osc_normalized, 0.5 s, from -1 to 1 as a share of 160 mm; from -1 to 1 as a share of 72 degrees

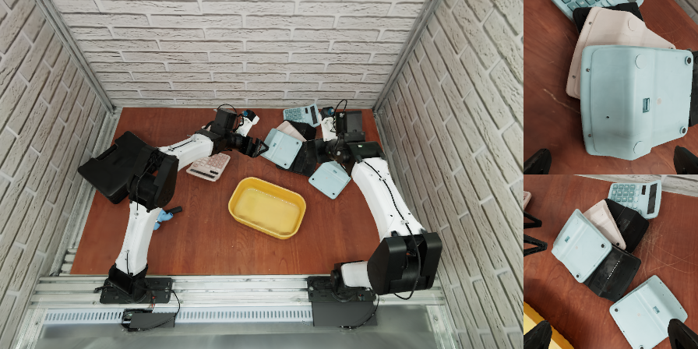R 377 -249 222, 64 16 -76, 24 -97 -1, 93. L 498 -54 71, 32 -74 -60, -67 -62 40, 93. Camera -122 -48 911, 50 -2 -86, -1 -100 2

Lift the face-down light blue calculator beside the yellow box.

[0.019, 0.027, 0.037, 0.087, 0.078, -0.095, -1.00, 0.019, -0.070, -0.061, -0.014, 0.003, -0.012, -1.00]
